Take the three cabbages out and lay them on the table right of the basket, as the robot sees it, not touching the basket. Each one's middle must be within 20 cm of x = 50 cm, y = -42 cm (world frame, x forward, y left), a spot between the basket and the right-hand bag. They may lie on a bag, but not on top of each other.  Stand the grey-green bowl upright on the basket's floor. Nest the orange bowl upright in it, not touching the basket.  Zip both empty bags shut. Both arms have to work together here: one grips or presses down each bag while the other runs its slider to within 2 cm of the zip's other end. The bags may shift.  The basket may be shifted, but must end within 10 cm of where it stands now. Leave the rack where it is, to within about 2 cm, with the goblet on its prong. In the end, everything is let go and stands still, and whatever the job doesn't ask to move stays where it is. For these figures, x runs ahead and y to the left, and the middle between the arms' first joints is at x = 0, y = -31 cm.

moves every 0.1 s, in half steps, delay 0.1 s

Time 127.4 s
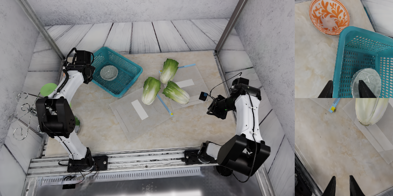C562 R578689329470594515544500590023 L409691390468579552539461583035

L444480491527442483500
L446486491527442483500
L448490491525444483500
L444498491525444483500
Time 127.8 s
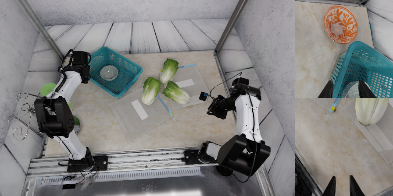C562 R578689329470594515544500590023 L403691390463578551513450586035

L440508491525444483500
L438528491525446483500
L442538493523452485500
L450540497521460489500
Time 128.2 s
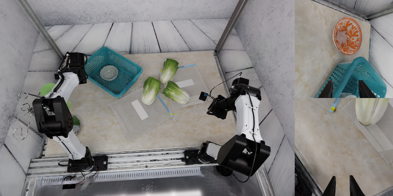C562 R578689329470594515544500590023 L396693388458576550487441579035

L462536502518466493500
L470534504514472497500
L474530503512476497500
L474526501510480499500
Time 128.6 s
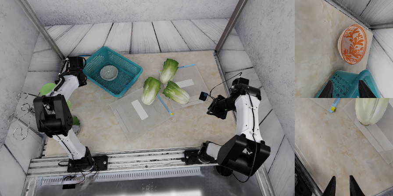C562 R578689329470594515544500590023 L393699389456574550473436572035

L474524499508482500500
L474522499506482500500
L474524497504482500500
L476526495504484500500
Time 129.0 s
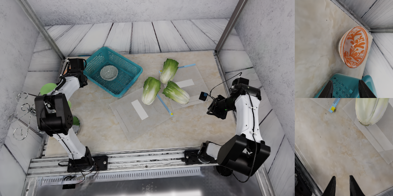C562 R578689329470594515544500590023 L391702389454573551467433567035

L476522493502486500500
L478516493500488502500
L480510495500490504500
L482508493498492504500
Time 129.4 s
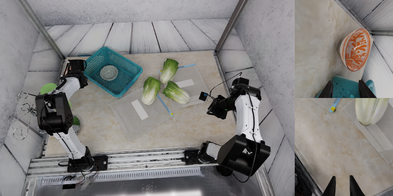C562 R578689329470594515544500590023 L391704389454573551464432564035

L482510493498492504500
L484510493498492504500
L486510493498494504500
L490506493
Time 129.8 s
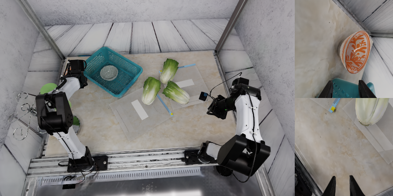C562 R578689329470594515544500590023 L389704389452572549463432563035

L494502496
hold
hold
hold
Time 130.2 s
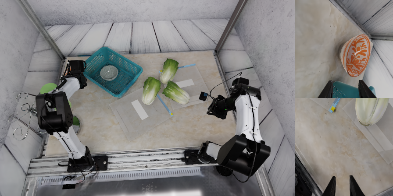C562 R578689329470594515544500590023 L388705389450572548463432563035

hold
L489512509498498504500
L477524521496498508500
L471532526496498508500
L470522530500498506500
L481496527504500506500
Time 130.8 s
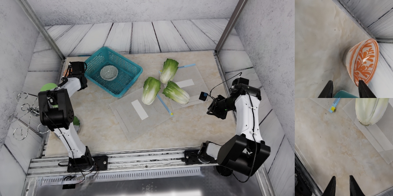C562 R578689329470594515544500590023 L386712389448573544463434566035

L484486531508502504500
L486488531508504504500
L484496529506504502500
L489498523
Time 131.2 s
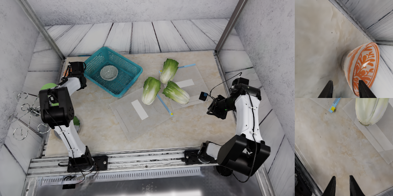C562 R578689329470594515544500590023 L383713392447572545463433564035

L493496522
L495494526
L494494528504504502500
L492498528
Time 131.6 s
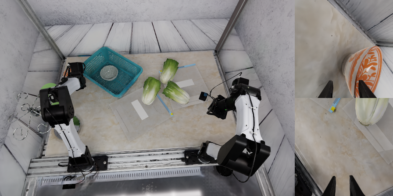C562 R578689329470594515544500590023 L381715392446572544463433564035

L495498524
L495492520
L497486518
L499484518504504500500
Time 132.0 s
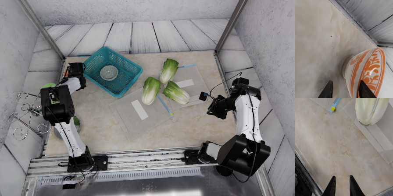C562 R578689329470594515544500590023 L380717393446572544463433565035

L501484518504504500500
L501486516
L501488514
L502496506
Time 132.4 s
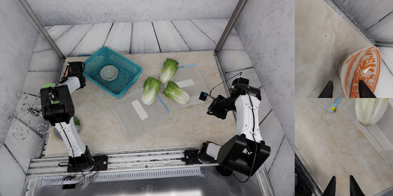C562 R578689329470594515544500590023 L380715395446571545464432564035

L504500504
L502504500
hold
hold
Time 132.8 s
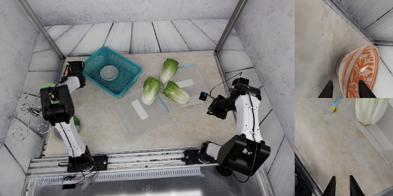C562 R578689329470594515544500590023 L380715396446571546465432564035

hold
L500502500500500500464
L500502500500500500464
L500500500500500500486
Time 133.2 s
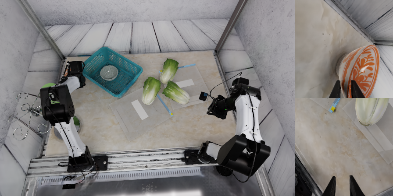C562 R578689329470594515544500590023 L380716396447571546465432565009

L500492502
L498484504506498502500
L498482506506498502500
L498482506506498502497
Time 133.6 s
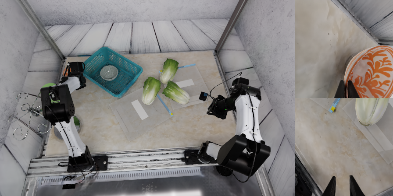C562 R578689329470594515544500590023 L381718395448573545464434566004

L498482506506498502497
L498484504506498502497
L498484504506498502497
L498484504506498502497
L498486502
L498488502
L498488500
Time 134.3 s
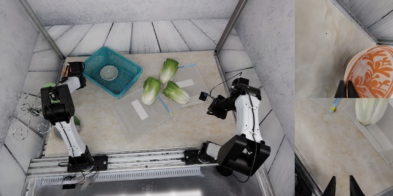C562 R578689329470594515544500590023 L380717396448572545464433565004

L500490500
L500490500
L500492500
L500494500
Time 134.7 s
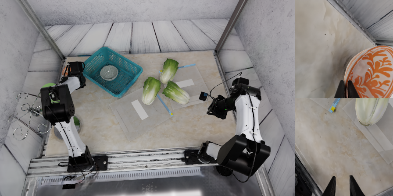C562 R578689329470594515544500590023 L380716396447571546464432565004

hold
hold
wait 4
L501458488
L501414478
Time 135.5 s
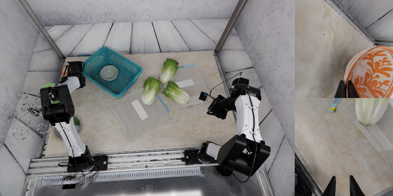C562 R578689329470594515544500590023 L380715395447571546464432564004

L500374468
L498354466
L502354468
L504360470
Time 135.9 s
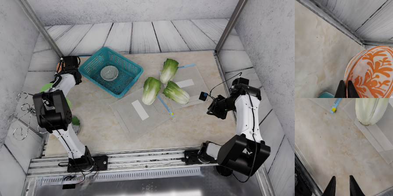C562 R578689329470594515544500590023 L380697392446570548465430562004

L532382470488506497497
L558402471482510495497
L579444478476516495497
L599476489472520492497
